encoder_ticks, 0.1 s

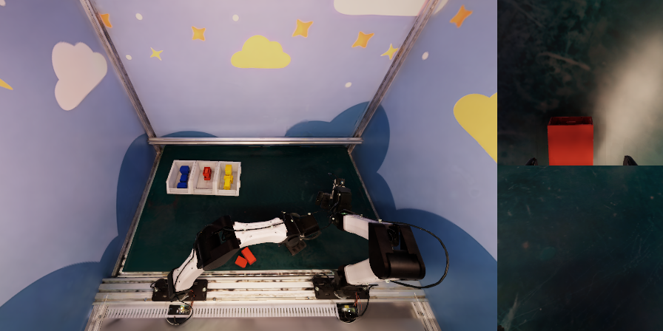R joints -2 86 29 20 10 8, 369 -350 63, 76 -20 -62, -27 -96 -1, 97. L joints -70 124 95 -45 -3 -11, 163 -140 44, 14 -23 -96, -86 -52 0, 53. Camera -113 48 908, 63 -1 -78, -1 -100 0
2021,3028,2380,2273,2157,2143,97,1249,3455,3127,1541,2014,1920,53

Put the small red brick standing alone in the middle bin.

2021,3028,2380,2273,2157,2143,97,1254,3471,3108,1567,2021,1934,54
